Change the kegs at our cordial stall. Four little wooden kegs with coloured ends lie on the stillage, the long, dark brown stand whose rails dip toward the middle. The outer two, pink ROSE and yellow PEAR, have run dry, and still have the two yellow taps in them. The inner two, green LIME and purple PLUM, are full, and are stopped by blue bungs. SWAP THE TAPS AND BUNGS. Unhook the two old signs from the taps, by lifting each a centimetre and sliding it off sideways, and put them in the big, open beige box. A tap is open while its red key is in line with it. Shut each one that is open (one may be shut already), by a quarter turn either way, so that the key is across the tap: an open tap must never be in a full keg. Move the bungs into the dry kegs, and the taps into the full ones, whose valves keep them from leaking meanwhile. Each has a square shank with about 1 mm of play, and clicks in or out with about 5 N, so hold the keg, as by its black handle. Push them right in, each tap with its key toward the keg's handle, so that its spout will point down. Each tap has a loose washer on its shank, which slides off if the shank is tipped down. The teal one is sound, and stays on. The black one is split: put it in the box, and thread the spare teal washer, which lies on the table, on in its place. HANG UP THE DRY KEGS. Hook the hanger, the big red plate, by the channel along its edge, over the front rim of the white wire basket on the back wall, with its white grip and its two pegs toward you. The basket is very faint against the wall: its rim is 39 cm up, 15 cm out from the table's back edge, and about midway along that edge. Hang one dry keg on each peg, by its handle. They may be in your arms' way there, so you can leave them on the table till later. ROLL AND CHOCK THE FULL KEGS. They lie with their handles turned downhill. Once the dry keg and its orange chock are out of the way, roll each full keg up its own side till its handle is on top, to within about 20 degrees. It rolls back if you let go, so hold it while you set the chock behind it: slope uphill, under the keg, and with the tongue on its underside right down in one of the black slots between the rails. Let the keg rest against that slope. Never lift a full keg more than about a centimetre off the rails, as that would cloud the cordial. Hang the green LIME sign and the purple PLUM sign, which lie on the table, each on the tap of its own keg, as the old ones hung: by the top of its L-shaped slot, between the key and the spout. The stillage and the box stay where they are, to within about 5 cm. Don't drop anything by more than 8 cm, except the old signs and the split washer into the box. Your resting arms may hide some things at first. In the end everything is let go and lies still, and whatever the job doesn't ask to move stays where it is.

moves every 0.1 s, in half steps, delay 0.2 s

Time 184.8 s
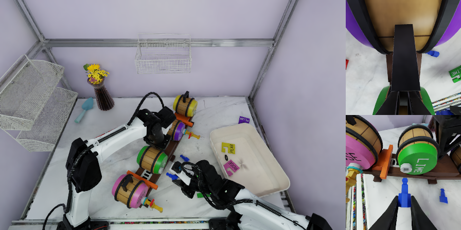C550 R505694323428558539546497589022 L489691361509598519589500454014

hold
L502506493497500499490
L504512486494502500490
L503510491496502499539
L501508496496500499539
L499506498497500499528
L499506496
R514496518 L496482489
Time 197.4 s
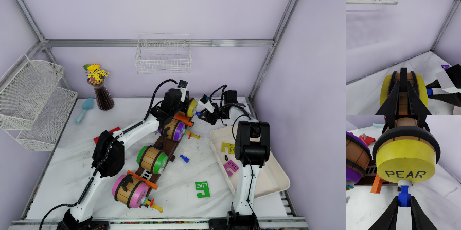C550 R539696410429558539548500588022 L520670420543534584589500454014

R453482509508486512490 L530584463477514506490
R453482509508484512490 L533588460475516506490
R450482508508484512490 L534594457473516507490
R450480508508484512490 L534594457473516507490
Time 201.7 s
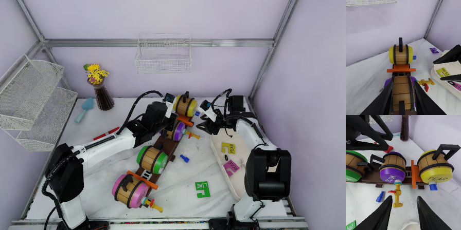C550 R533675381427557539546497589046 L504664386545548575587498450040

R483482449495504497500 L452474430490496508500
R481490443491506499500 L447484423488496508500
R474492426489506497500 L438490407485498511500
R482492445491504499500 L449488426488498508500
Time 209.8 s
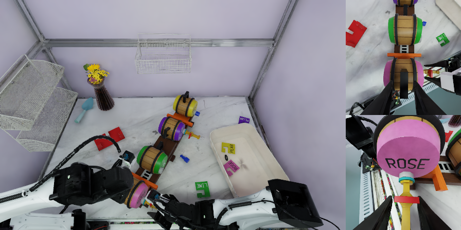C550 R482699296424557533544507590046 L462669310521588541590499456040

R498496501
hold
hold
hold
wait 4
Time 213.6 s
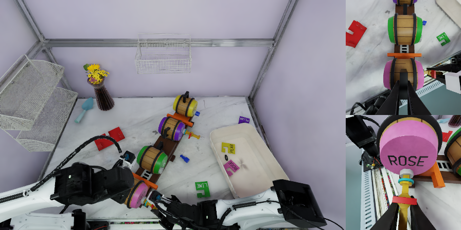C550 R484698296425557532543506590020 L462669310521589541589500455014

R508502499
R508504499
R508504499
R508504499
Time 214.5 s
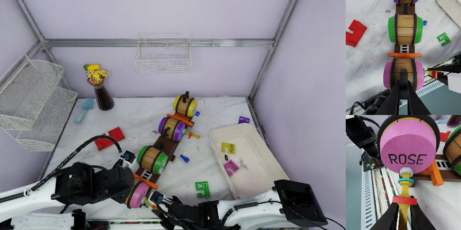C550 R485698295424556533544506589020 L462669310521589541590500456014

hold
hold
hold
hold
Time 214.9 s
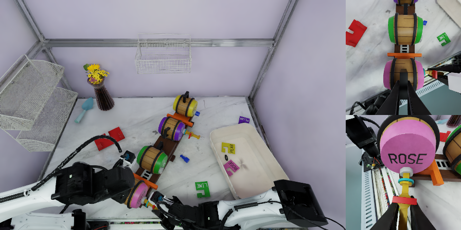C550 R485698295424556533544507589020 L462669310520589541590500456014

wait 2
R506502500 L481508500501500510490
R511502496 L465516501500500519490
R511502496 L465516501500500519490
R517502494 L465516501500500519490
R521502493 L466516500500500519490
R526502489 L475512500500500513490
R526502489 L481510500501500510490
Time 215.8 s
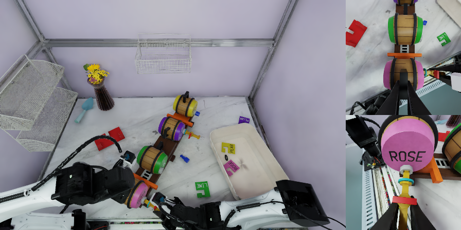C550 R487698294424555534544507589020 L462669310520589541590500456014

R522504489 L487508500500500506490
R520506489 L490506501499500504490
R520508489 L494504500501500502490
R519508487 L498502501500500500490
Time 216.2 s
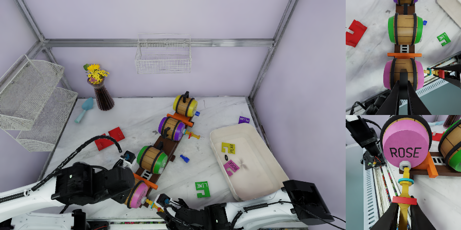C550 R490698293424554535546507589020 L462669310520589541590500456014

R519508487 L501500502499500498490
R513506489
R508506493
R504506494
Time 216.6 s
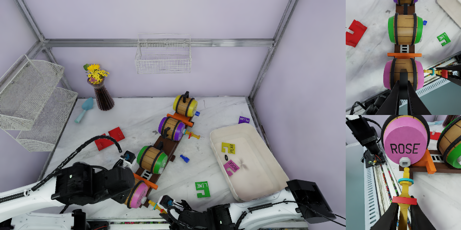C550 R493698292424555535546507589020 L462669310520589541590500456014

R502506493
R502504493
R502504493
R500504494
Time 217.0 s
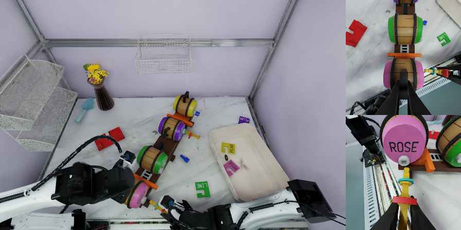C550 R493698292425555536546506588020 L462669310520589541590500456014

R498502494
R498500494
R498500494
R498500494
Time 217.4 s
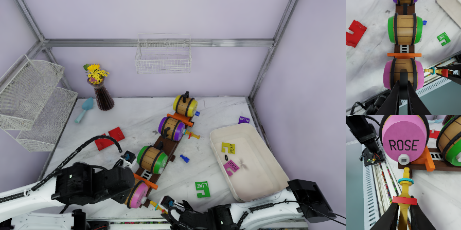C550 R494699292425556535546506589020 L462669310521589541589500455014

R497498497
hold
hold
hold
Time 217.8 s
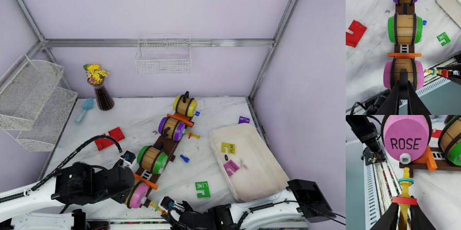C550 R494699291425556534545506589020 L462669310521589541589500455014

hold
L499500498500500500539
L499500498500500500539
L500500500500500500528
hold
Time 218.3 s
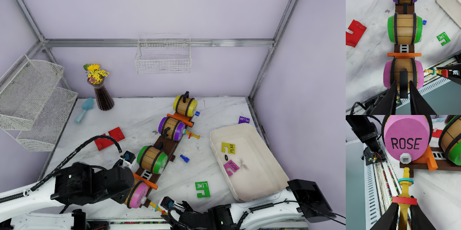C550 R494699291425556534545506589020 L462669310521589541589500455037

hold
R498496501
R507484508490500508490 L497476490504502492500
R515472514479498513490 L491452480508506487500
R520466523466498519490 L503434501506504485488
R520474523460494519490 L517420532506502485488
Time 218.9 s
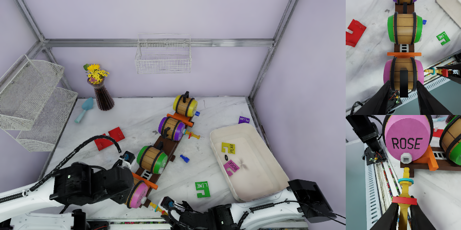C550 R494698292424556533545509589020 L461669309522589540589499454052

R516496511462490512490 L531436563502498493494
R513508500463486510490 L540458571498502501500
R509516489465482507490 L547478567494508506500
R510516491465484509490 L552482569494510506500
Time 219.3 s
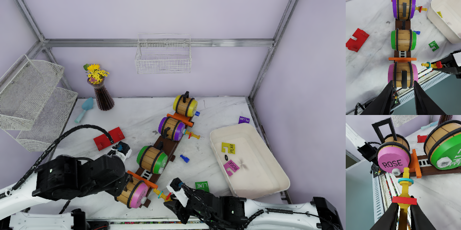C550 R496690300417549529546529584020 L462658314528586543589493455040

R511516494464486512490 L555482570494510502500
R510516492466486513490 L552476569497508499500
R509514495465486516490 L553490571497508499500
R505508496466486519490 L553502573498508501500
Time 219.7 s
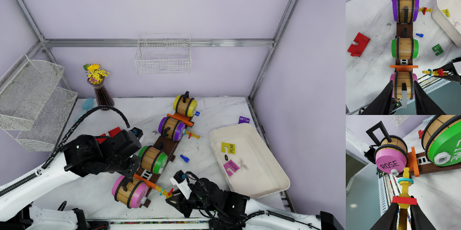C550 R499691303414548519543546578020 L470657327521590538590498455040

R504506499466486519490 L551508574498506501500
R501506497467486521490 L551518574497506499500
R501504497466484524490 L551524574
R503502497468486523490 L550530570499504496500
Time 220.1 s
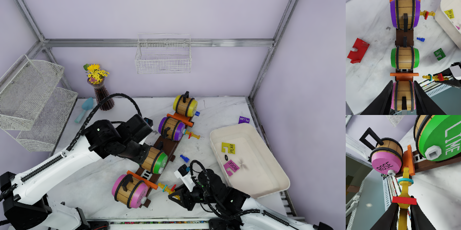C550 R500692306412545512539559571020 L475660337518592534589500454040

R504500499468486525490 L552536569
R504496499471486526490 L552542569503504495500
R504498501471486526490 L546544565503502495500
R504494499475488525490 L543546560
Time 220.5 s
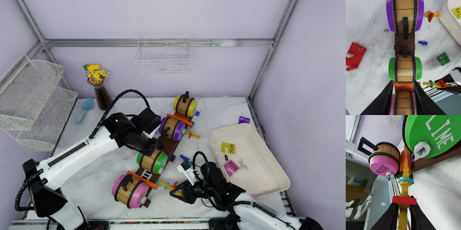C550 R501695309408540504534573559020 L480668346516594531589501454040

R503490497478488524490 L540542552503502495500
R503488495482488521490 L535534543504502494500
R504490492485490518490 L529532537
R504494492488490514490 L525528532
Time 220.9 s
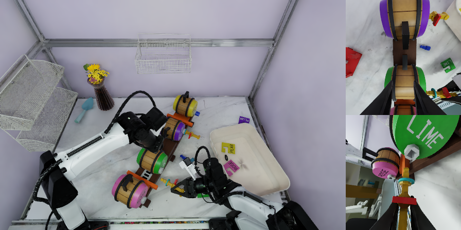C550 R502696312405531498526584548020 L484676353515594530588501453040

R505494490490492514490 L520526529501500496500
R505498490490494509490 L518524523
R508498491487494511490 L516516518
R510498497483494512490 L515508514
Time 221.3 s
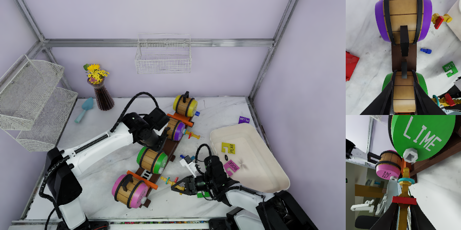C550 R502695314404526494521588543020 L486680356515594530588501453040

R511502501479494513490 L513504513
R508498499478492516490 L513504513
R507494496483492514490 L513504513
R506490492489492512490 L512504511
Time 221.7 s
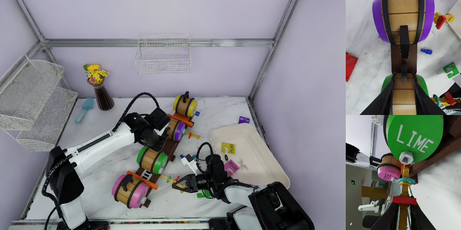C550 R503696316402521493517592534020 L487681357515594530588500453040

R504488488497494509490 L510502511
R504494486497494505490 L507498508
R506498485497494503490 L504496507
R506502485494496502490 L504494505
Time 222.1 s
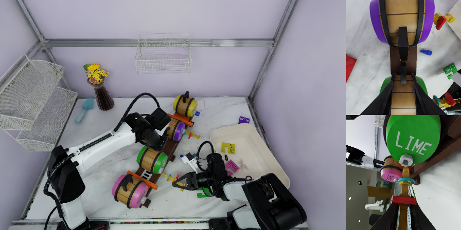C550 R503694317402517491513594532020 L487682357516594530588500453040

R506502485494496502490 L503494503
R504502486 L503496501
R503502491
R503500495
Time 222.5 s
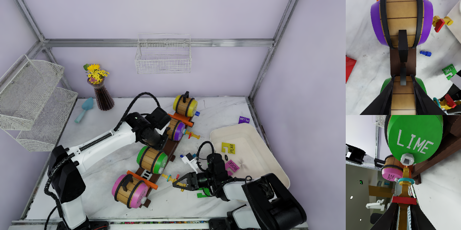C550 R504694316402516489512594531020 L488682358517594530588499453040

hold
hold
hold
hold
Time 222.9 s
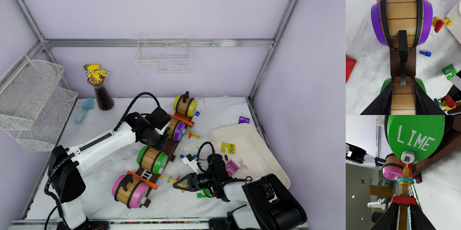C550 R504694315402515489511595531020 L488682358517594530588499453040

hold
L502514506502500499500
L503526510
L504536511504498501500
L500536506
L498532507
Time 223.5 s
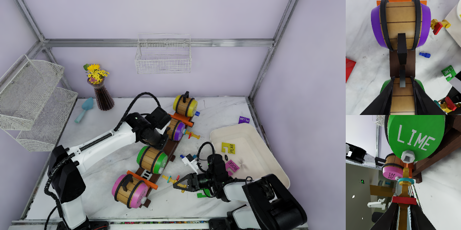C550 R504694315402515489511595530020 L489682359518593532588499453040

L499526509
L497528509503498501500
L494532508
L494532506503498503500
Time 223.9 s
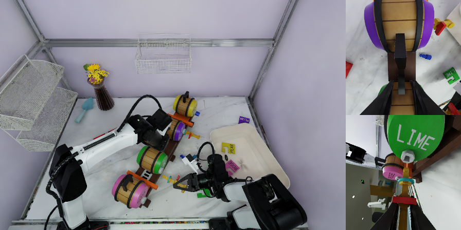C550 R504694315402515489511595530020 L490685360519593532588498453040

L494530508
L494524506
L493518504
L490516503
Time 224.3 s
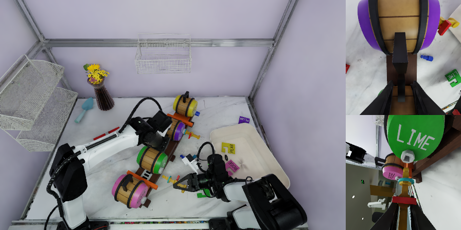C550 R504694315402515489511595530020 L491688361519592533588498453040

L490516501
L490512501
L494506502
L496502501
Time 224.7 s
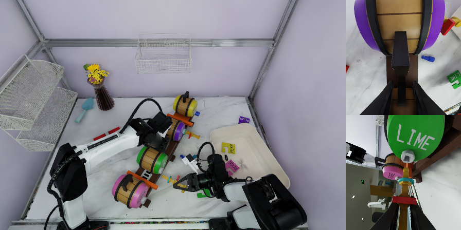C550 R504694315402515489511595530020 L490690361519592534589499453040

hold
hold
hold
hold
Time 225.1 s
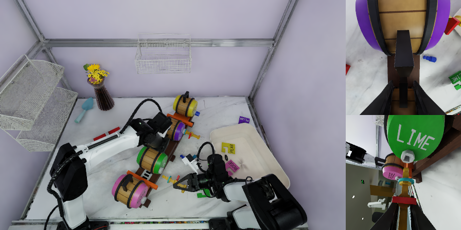C550 R504694315402515489511595530020 L490690362518592534589500454040

L499502498500500500460
L499500498500498500460
L499500498500498500483
L499500498500500500487
L499500498500500500487
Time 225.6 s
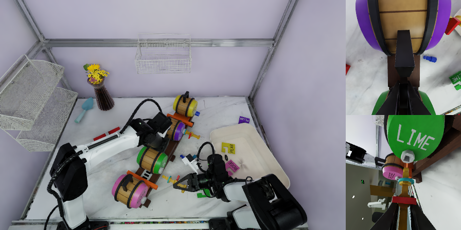C550 R504694315402515489511595530020 L490690362518592534589500454014

L499500498500500500487
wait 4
R498500501 L498494494507500496490
L495486491516500492490
R497500503501500497490 L492480488522500489490
R496498501 L490478489526498489490
R494498502 L490478489524498490490
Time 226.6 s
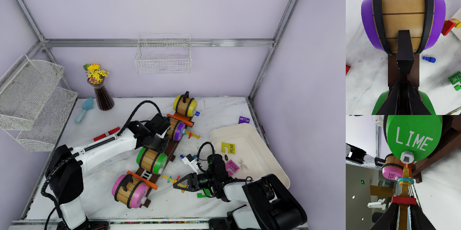C550 R504694315402516489512595530020 L489689361521590539589499454014

R494496506 L491480490520498491490
R494494506 L491484492516498492490
R494494506504500499490 L491484492516498492490
R494494506 L491484490516498492490
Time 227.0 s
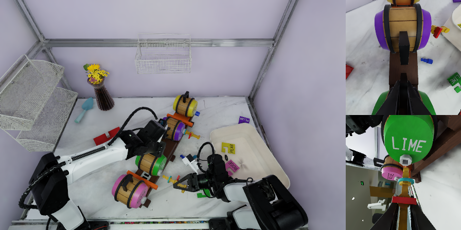C550 R504695315402517490513595529020 L488686359527582550589500454014

R494492506 L491484490516498492490
R491490505506498500490 L492488494511498496490
R493492504506498500490 L495492497506498498490
R496496501 L496494501
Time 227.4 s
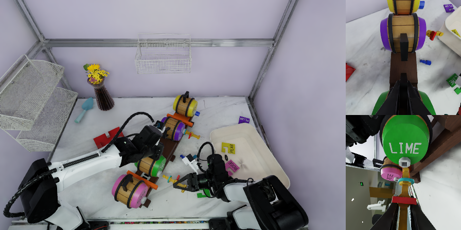C550 R504695316402518491514595528020 L487684357530577556589499454014

L496496501
L496496501
L497496499
L497496499
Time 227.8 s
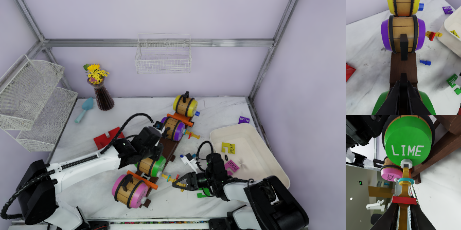C550 R503694316402518490514594530020 L487684357530576557589500454014

L498496501
L496496501
L496496501
L498496501
L497496499
L497496499
L498496501
L498496501
L497496499
L499496498
hold
hold
L498496501
L498496501
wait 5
R495500504
R491500505498498501490
R486502509499496503490
R485504511
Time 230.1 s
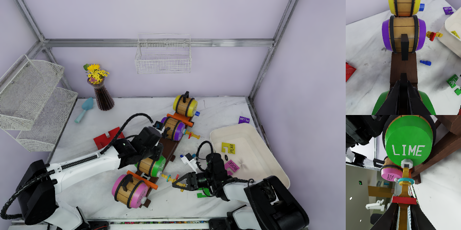C550 R503694316402518490514594531020 L487684357530576558589500454014

R490504508
R495498504
R499498504
hold
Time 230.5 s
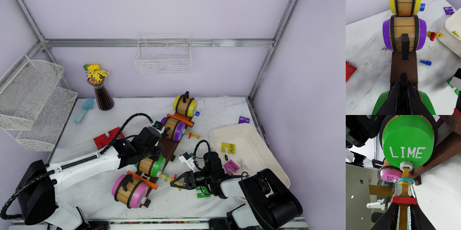C550 R501695317402517488513594531020 L487684357530576558589500455014

hold
hold
R498500507 L504498499501502497490
R495500510501498502490 L508496498
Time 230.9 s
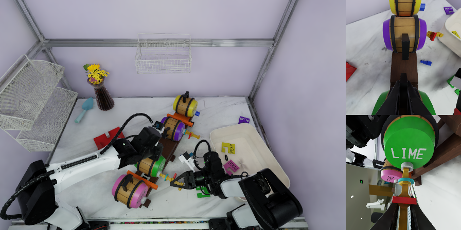C550 R501694317402517488512594531020 L486684357529576558589500455014

R493500511 L508496499
R490498509 L506496500
R489494510 L506496500
R487496511 L506496500
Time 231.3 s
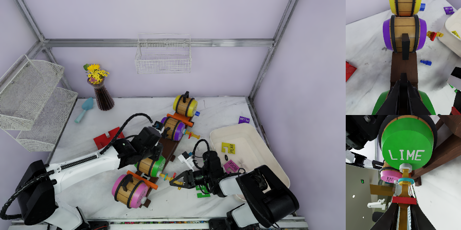C550 R500695318402516487512595530020 L486684357529576558589500455014

R483496514 L508496499501502496490
R482496516504504501490 L510496499500502494490
R481494519506506500490 L516494497499502492490
R482494523507506502490 L520492496499504490490
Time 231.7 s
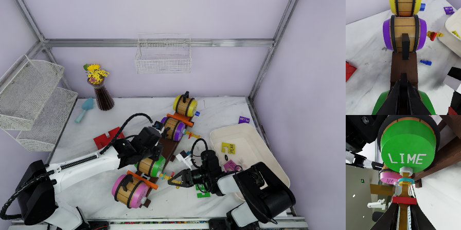C550 R498695319402516486511595530020 L486684357529576558589500455014

R486492521507506502490 L520492496499504490490
R485490526509508501490 L523492494498504488490
R486488528511508501490 L527490493498504486490
R488488527511508503490 L529490493498504486490
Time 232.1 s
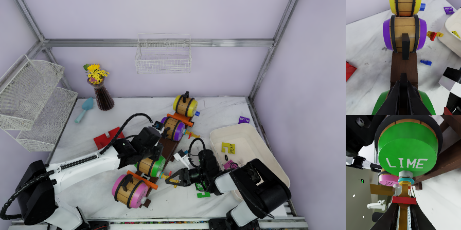C550 R496695320402516486512595530020 L486684357529576558589500455014

R488488529511508503490 L531490492497504484490
R488488529511508503490 L531488492497506484490
R488488529511508503490 L533488491497506484490
R488488529511510503490 L533488491499506484490
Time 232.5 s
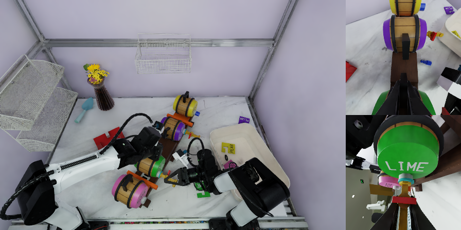C550 R495695320402517486512595530020 L486684357529576558589500455014

R488486529511510503490 L534488493499506484490
R490486528511510503490 L534488493499506484490
R490486528511510503490 L535490493499506484490
R490488528511510503490 L534490493499506484490
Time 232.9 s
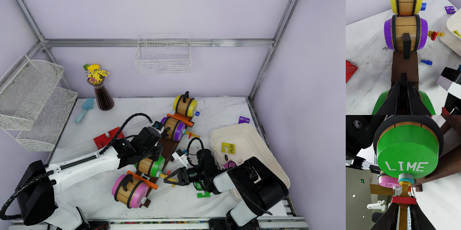C550 R494695320402516486512595530020 L486684357529576558590500455014

R490488528513510502490 L534490493499506484490
R490486528513510502490 L534490493499506484490
R490486528513510502490 L534488493499506484490
R490486528513510502490 L534488493499506484490
R496490512507504502490 L512502498498502494490
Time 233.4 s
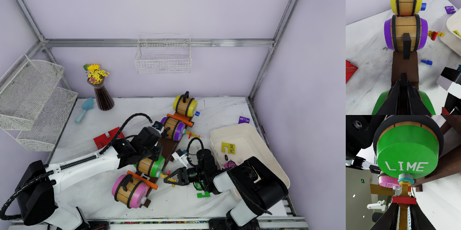C550 R494695320402516486511595530020 L486684357528576558589501455014

R499494498503498503490 L492516502497498505490
R499496498 L492516502
R498496501 L494514502
R498496501503500501540 L496512499
R498498501503500501540 L497508499498500501490
R498500501500500500534 L499508498
R500502500499500498505 L499508498
R522506489 L503508501499502498490
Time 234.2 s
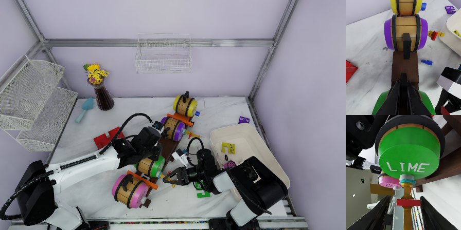C550 R494694321402516486511594531058 L486684357528576558589501455014

R544508479 L505508503
R557508469 L507514508492502502490
R562510463 L511520515485502507490
R557514456493496498500 L513526521478502511490
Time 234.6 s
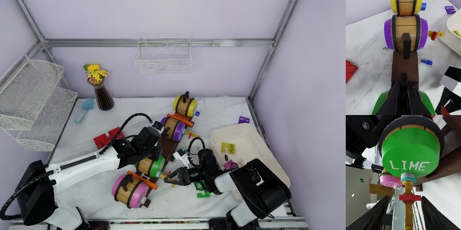C550 R497694320402516487511594532061 L486684357528576558589501455014

R555516455491494499500 L514530523473502513490
R539516458489494499500 L514530523473500513490
R524516465489494499500 L513530521473500513490
R513514468489494499500 L513530519473500513490
